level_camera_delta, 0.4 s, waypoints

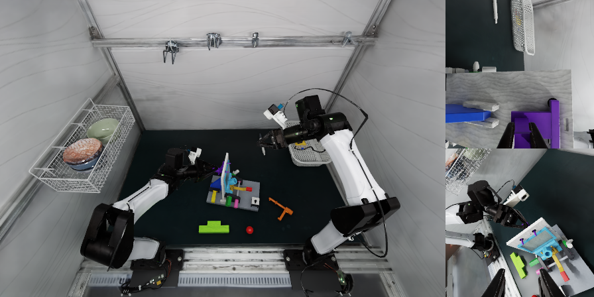R 136 490 440, -85 51 14, 46 57 68, 31. L -43 660 440, 89 31 33, 35 -93 -7, 15. Camera 862, -1 76 65, 100 1 0

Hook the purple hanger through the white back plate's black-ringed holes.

R500500500500500500501 L509507498495502477485
